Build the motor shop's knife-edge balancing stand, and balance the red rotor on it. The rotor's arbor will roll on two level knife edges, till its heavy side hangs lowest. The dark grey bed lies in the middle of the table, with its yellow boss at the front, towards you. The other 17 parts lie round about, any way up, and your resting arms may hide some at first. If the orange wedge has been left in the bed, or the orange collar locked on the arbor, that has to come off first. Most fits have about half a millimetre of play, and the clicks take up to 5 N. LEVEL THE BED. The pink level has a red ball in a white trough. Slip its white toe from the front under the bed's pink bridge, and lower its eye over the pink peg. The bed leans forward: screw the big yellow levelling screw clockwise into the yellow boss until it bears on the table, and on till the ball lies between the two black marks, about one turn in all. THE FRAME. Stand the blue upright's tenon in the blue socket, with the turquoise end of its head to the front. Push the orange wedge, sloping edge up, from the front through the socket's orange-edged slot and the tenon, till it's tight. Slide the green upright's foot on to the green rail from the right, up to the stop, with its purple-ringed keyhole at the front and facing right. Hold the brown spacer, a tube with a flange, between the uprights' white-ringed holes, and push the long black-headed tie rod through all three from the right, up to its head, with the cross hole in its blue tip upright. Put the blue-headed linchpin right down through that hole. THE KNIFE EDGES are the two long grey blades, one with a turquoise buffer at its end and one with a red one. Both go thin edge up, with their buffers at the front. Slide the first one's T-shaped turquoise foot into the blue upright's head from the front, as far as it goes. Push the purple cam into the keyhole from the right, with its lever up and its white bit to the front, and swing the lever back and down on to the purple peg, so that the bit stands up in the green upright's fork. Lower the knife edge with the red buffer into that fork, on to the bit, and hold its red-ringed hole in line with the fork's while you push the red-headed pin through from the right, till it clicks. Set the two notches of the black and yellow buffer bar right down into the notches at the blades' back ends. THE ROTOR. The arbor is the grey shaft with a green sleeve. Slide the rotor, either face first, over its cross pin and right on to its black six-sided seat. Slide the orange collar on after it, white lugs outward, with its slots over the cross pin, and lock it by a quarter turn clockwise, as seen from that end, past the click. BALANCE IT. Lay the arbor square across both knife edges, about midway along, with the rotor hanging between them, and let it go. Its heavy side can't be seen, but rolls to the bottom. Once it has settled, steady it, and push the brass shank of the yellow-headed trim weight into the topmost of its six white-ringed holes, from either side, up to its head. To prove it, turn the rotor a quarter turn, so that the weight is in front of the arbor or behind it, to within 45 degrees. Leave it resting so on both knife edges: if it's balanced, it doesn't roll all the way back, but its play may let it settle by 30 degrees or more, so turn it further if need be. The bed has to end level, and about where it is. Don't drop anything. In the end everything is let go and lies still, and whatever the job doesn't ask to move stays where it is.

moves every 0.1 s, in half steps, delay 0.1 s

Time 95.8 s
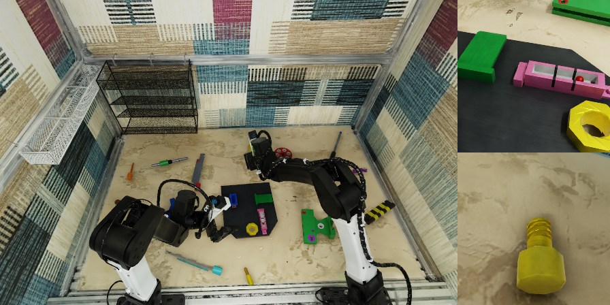C549 R527704426488558581595484526065 L502703353590536526528499404095

R501508496
R501506498
R501504498
R498504499
R498504499
R498504499
R500504500
R500504500
R502504501496500505500
R502504504493500510500
R506504509489502519500
R511502515486504527500
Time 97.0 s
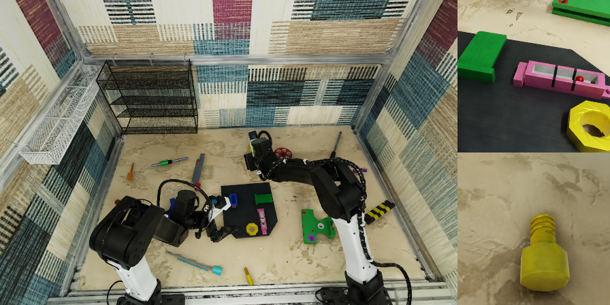C549 R526705425486559580595486527065 L502703353590536526528499404095

R509500519488504523500
R503500520490504520500
R492506519493500513500
R489518519494500508500
R487534528495500504500
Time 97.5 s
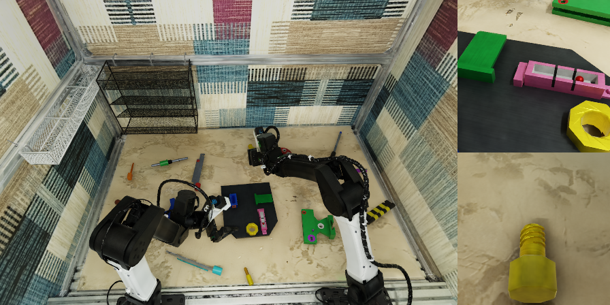C549 R528703429481560578597499525065 L502703353590536526528499404095

R491554533493500500500
R494568535492500497500
R497568535491500496500
R497558532492500497500
R496548529494500498500
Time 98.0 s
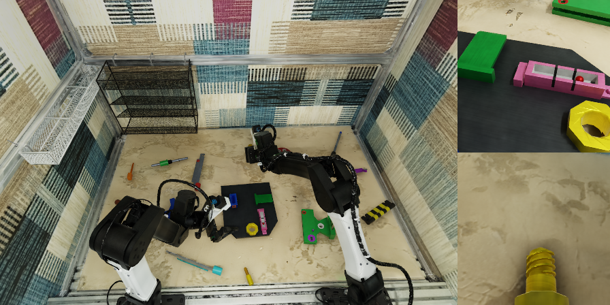C549 R526707435480560578597501525065 L502703353590536526528499404095

R498542520494500498500
R499540514495500496500
R501538508494500495500
R503538507494500495500
R504536505494500495500
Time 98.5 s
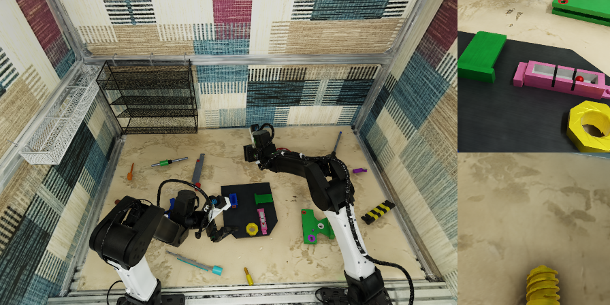C549 R525709438479559578597501524065 L502703353590536526528499404095

R505536504495500496500
R505536504495500496500
R505536504495500496500
R503530502495500496500
R502518501
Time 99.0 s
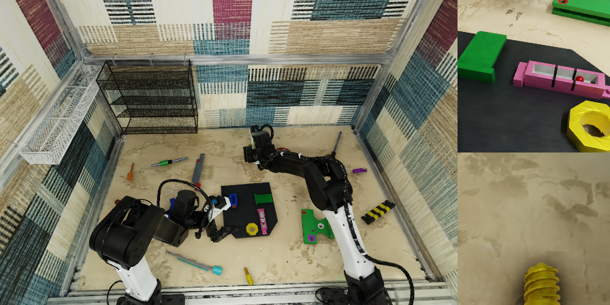C549 R525712438480561577597501524065 L502703353590536526528499404095

hold
R499492502
R499494502
hold
hold
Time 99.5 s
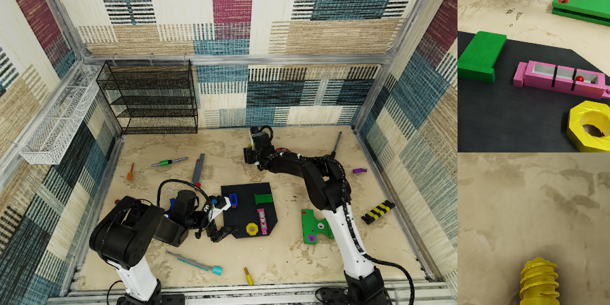C549 R525714439481562576597500524065 L502703353590536526528499404095

R500498500500500500460
R500498500500500500460
R500498500500500500469
R500498500500500500484
R500498500500500500485
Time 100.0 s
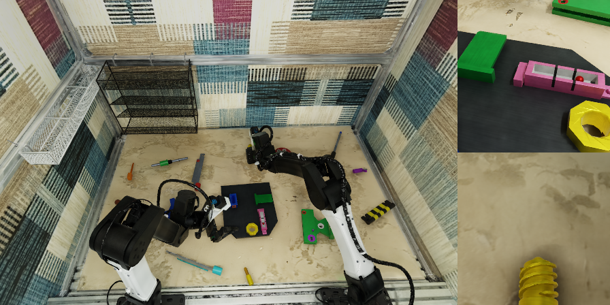C549 R525714439481562576597500524032 L502703353590536526528499404095

R500498500500500500485
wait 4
R500498500500500500535
R500498500500500500535
R500498500500500500524
hold
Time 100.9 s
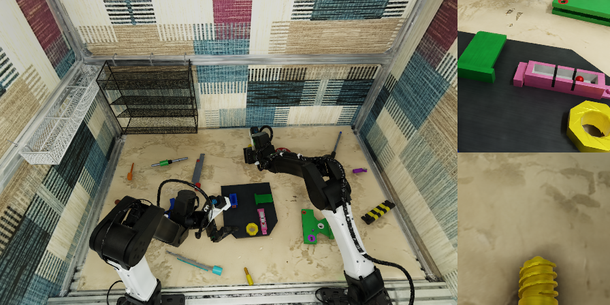C549 R525714439481562576597500524065 L502703353590536526528499404095

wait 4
R501494496
R503492492
R506484482
R508476471
R510464463
R507444463505500504500
R507436463506500505500
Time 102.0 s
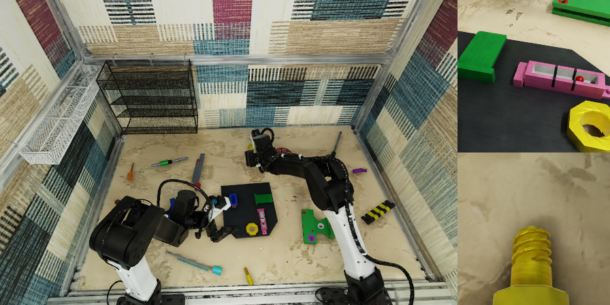C549 R527715435482565574597499524065 L502703353590536526528499404095

R508436461506500505500
R506444465506500505500
R501450468506500505500
R498462476506500505500
R496468482506500505500
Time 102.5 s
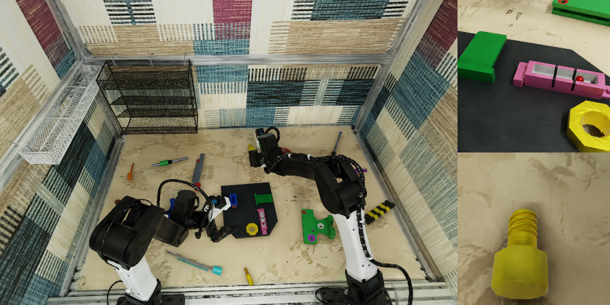C549 R530708429482564574597500524065 L502703353590536526528499404095

R492474487506500505500
R490476490505500504500
R489474492506500505500
R489474492506500505500
R489474492506500505500
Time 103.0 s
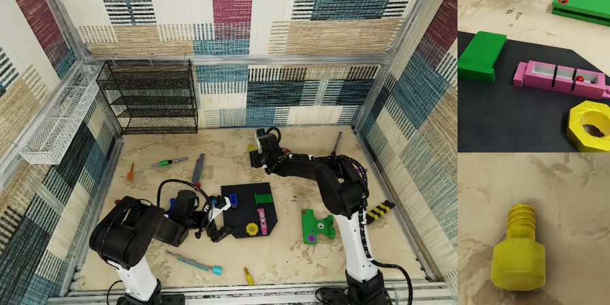C549 R531707428482564574597500524065 L502703353590536526528499404095

R487476493505500504500
R492482497
R498492499
R504502501
R506506499
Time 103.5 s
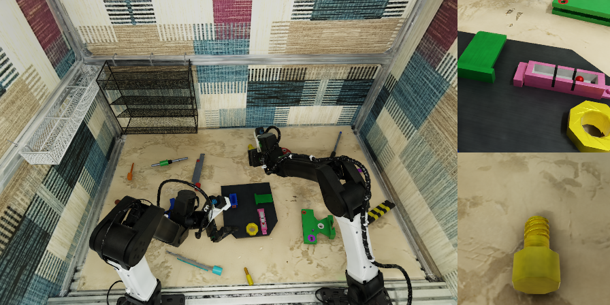C549 R528704427479562576597501525065 L502703353590536526528499404095

R504506501
R504506501
R504504501
R503504500
R503504500
R503504500
R503504500
R503504500
R503504500498502506480
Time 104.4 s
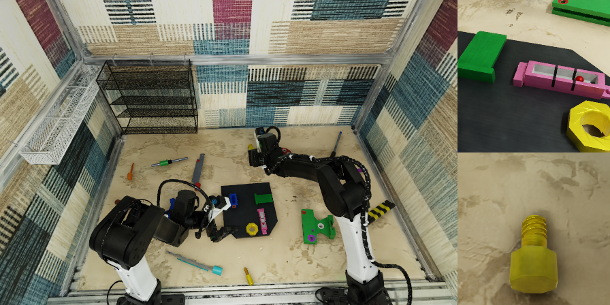C549 R529704427480562576597501525065 L502703353590536526528499404095

R503504500497502510480
R503506500495506524489
R500502500494510535500
R500496503492512546500
R503488507491514553500
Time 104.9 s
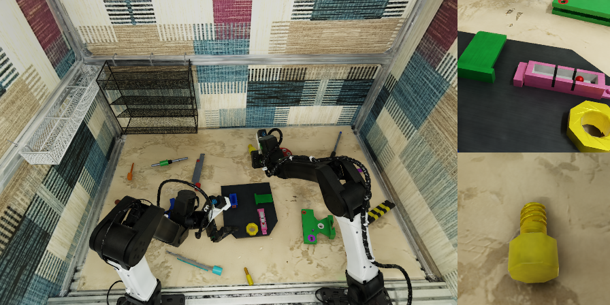C549 R529706425478563575597510520046 L502703353590536526528499404095

R500482507492514556500
R496478505492512556500
R492474504494510550500
R490472503496506544500
R490472503498504533500
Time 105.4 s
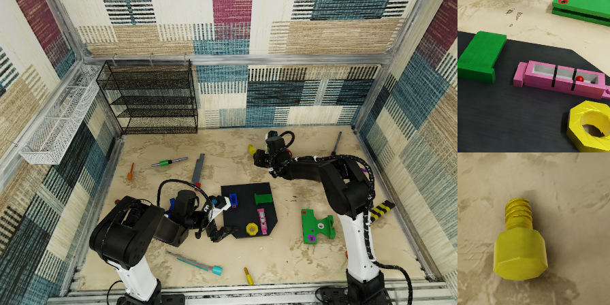C549 R531708425470562573593537507046 L502703353590536526528499404095

R490474503500502527500
R492476504500500520500
R495478504501498516500
R496480505503498512500
R496480505504498508500
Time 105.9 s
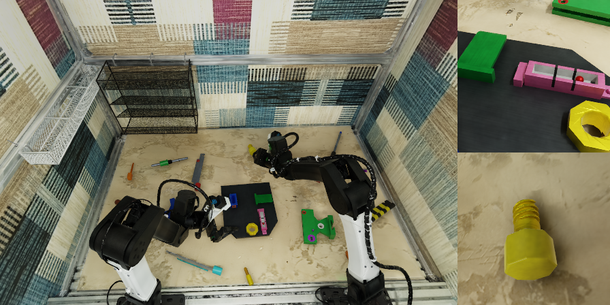C549 R531707425465560572588548503046 L502703353590536526528499404095

R496480505505498506500
R496480505505496506500
R496482505504496505500
R498488503
R499494502
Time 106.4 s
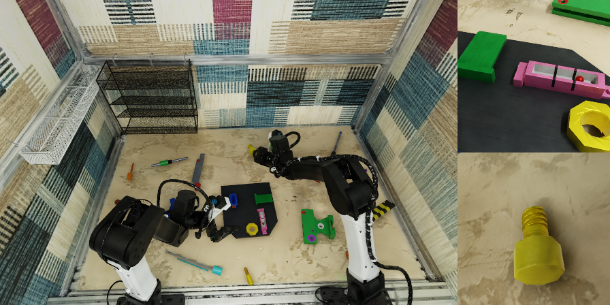C549 R530705426463558573586550504046 L502703353590536526528499404095

hold
hold
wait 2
R499500502503500492500
R499500502502500487500
R498498503504496474500
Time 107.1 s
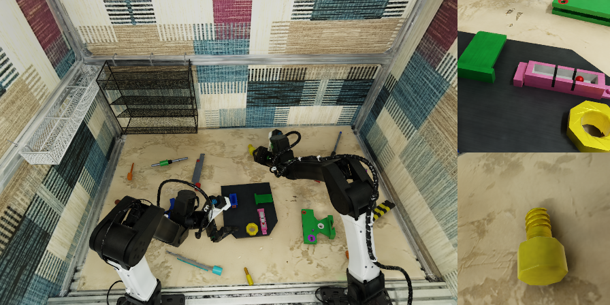C549 R530705426462557573586551505046 L502703353590536526528499404095

R499496504507496463500
R496496505506494457500
R494500498504494456500
R496508495501494461500
R500514493500496466500
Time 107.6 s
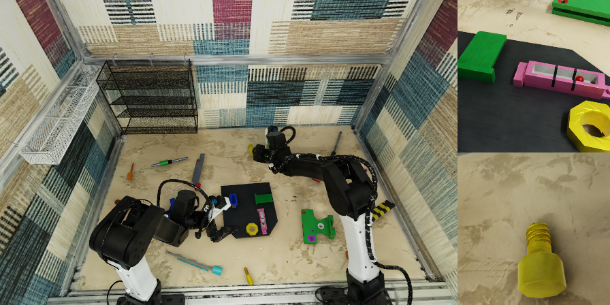C549 R530702427469559574593535511046 L502703353590536526528499404095

R505516494497498473500
R502514494497500480500
R498512496498500486500
R495510496498500489500
R495510496497500490500
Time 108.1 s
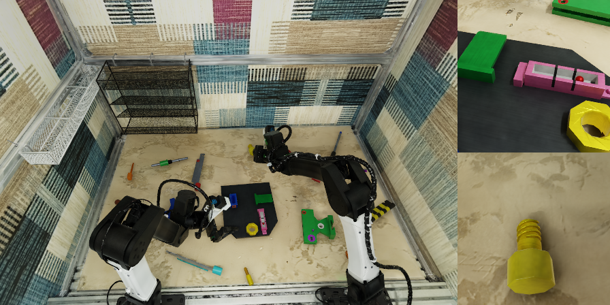C549 R531702427474562574596526512046 L502703353590536526528499404095

R495510496497500493500
R495512496497500493500
R498516496
R501514498
R503514500
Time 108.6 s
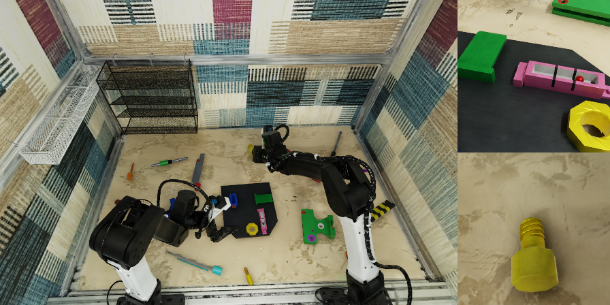C549 R530702427476563574597523513046 L502703353590536526528499404095

R503514500
R500514500
R500514500
R500514500
R501512498
R500506500
hold
